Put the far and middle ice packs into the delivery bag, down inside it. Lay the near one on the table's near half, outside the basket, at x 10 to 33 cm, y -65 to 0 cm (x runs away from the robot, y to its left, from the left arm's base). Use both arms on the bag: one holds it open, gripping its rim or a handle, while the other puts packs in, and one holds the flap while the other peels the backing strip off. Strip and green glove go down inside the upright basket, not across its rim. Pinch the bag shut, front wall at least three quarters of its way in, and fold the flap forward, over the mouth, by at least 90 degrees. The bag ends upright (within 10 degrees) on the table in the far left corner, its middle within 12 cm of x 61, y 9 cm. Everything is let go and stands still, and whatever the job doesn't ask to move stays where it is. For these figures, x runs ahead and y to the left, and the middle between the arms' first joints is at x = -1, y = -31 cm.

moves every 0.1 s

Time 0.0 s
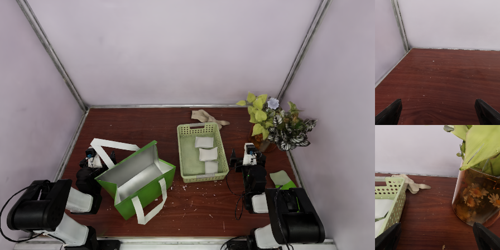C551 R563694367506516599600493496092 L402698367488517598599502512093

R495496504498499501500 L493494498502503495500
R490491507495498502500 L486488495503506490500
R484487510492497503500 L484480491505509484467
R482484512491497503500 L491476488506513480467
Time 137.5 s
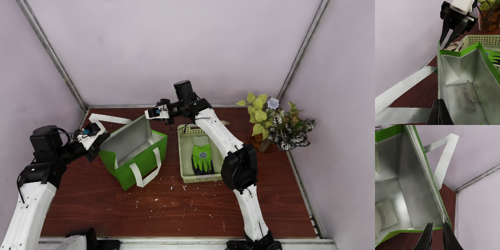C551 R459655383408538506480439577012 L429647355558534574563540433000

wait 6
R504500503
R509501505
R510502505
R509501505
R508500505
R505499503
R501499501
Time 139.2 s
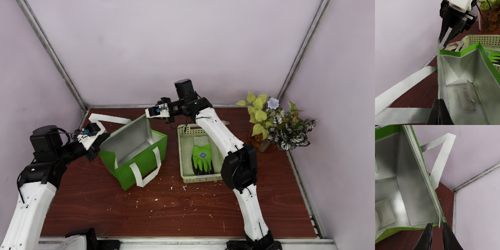C551 R459654384408538507480438576012 L428647355558534574563540433000

R497501497
R498501498
hold
hold
hold
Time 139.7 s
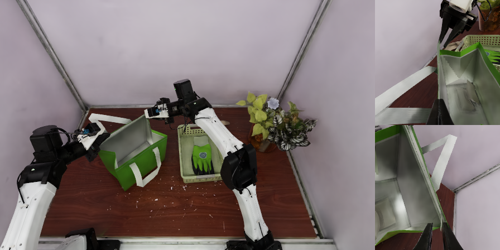C551 R458654383408538507480438576012 L428647355558534575563540433000

R500501500500500500489
R500501500500500500489
hold
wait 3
R503501495500503499499
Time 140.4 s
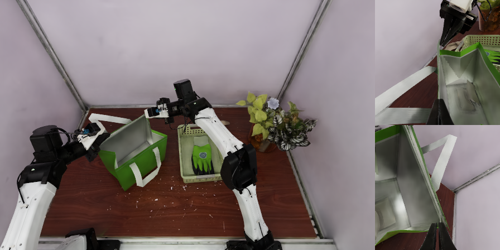C551 R458654384408538507480438576002 L428647356558534575563540433000

R507501491500506500499
R511500485499510499499
R513492482501512500499
R514480481505515501499
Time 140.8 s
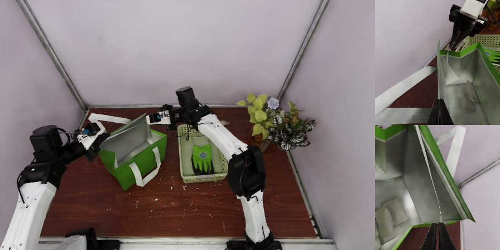C551 R461660378410541511484443581001 L428647356557534575563540434000

R516478480506517502500
R524476481506515503500
R531474484506512504500
R538473499506508504500
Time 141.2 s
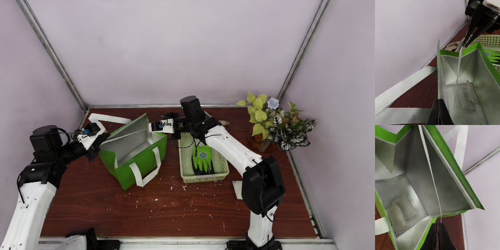C551 R467659370412543522493443582001 L428647355558533574563540433000

R539474509506504504500
R540474516505502504500
R529477508505500503500
R523477503505498503500
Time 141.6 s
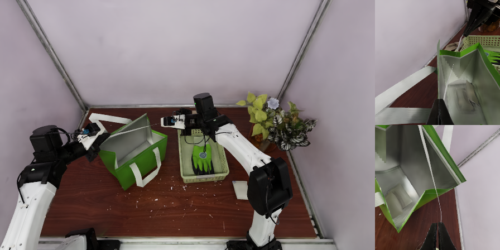C551 R478658376413542527498442582001 L429647355558533574563540433000

R519476502505497503500
R519475502505497503500
R519474503505497503500
R516479502505497502500
